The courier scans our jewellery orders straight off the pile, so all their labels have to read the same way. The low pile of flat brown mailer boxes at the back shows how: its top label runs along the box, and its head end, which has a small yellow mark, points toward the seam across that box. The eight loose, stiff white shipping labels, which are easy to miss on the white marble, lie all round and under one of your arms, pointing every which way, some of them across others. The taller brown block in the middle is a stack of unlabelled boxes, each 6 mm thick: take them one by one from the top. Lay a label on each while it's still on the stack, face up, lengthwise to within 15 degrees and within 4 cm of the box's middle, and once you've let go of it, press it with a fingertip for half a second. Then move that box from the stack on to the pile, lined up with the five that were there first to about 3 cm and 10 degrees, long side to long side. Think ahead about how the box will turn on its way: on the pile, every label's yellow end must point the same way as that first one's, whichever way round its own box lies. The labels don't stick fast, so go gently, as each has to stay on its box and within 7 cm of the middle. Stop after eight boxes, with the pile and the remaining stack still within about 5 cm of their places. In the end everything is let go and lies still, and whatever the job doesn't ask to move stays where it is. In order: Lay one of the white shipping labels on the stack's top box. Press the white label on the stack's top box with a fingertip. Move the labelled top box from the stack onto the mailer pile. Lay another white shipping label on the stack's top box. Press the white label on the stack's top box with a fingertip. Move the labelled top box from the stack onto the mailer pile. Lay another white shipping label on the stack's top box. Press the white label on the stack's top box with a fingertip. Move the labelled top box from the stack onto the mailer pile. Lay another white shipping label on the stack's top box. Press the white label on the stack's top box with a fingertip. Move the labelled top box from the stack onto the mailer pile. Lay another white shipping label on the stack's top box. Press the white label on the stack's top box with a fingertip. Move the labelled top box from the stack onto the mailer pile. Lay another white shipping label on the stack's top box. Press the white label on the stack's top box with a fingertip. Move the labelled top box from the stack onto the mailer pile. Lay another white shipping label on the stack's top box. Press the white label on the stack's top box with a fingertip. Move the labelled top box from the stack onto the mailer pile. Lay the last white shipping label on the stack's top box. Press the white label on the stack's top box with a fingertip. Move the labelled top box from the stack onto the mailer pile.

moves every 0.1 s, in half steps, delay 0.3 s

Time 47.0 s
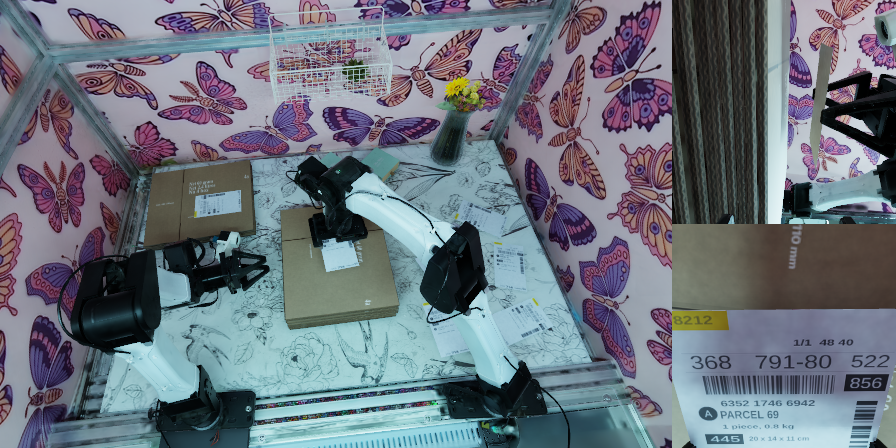C558 R494689353494600503598506519076 L455696342596506528506400503049

R510536488493504487519
R507532490495502488511
R507532490495502488500
R507532490495500488500
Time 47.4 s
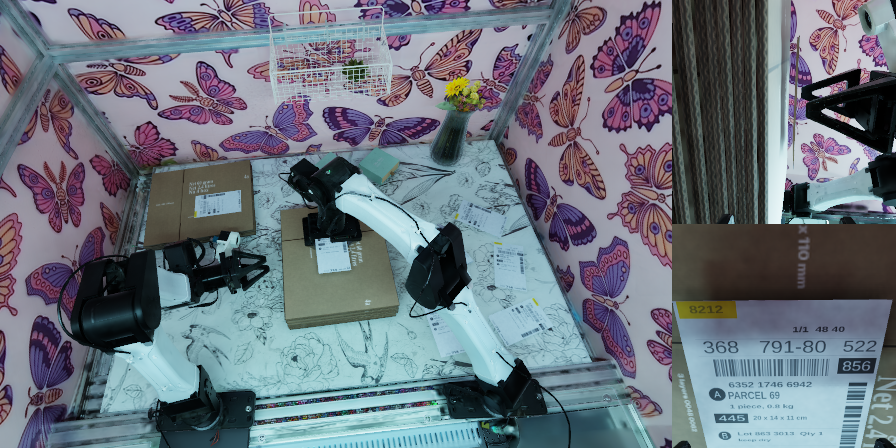C558 R492693354495600501599505513094 L455696342596506528506400503049

R506532492495500488500
R506530492496500490500
R504522496498500491500
R506496500503500497500
